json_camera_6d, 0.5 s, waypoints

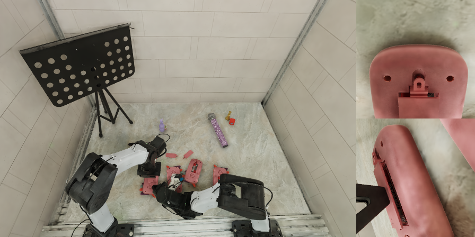R -109 326 852, -63 -9 77, 38 83 41, 0. L -132 278 878, -3 64 77, 100 4 0, 5. Camera 902, 3 -63 -78
{"right": {"position": [-0.109, 0.326, 0.852], "rotation": [0.673, -0.555, 0.490, 0.382, 0.827, 0.412], "gripper": 0.000}, "left": {"position": [-0.132, 0.278, 0.878], "rotation": [0.032, -0.767, 0.641, 0.999, 0.043, 0.001], "gripper": 0.005}}

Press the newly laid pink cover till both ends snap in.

{"right": {"position": [-0.106, 0.330, 0.856], "rotation": [0.671, -0.563, 0.483, 0.406, 0.824, 0.396], "gripper": 0.000}, "left": {"position": [-0.137, 0.291, 0.885], "rotation": [0.035, -0.748, 0.663, 0.998, 0.058, 0.013], "gripper": 0.004}}
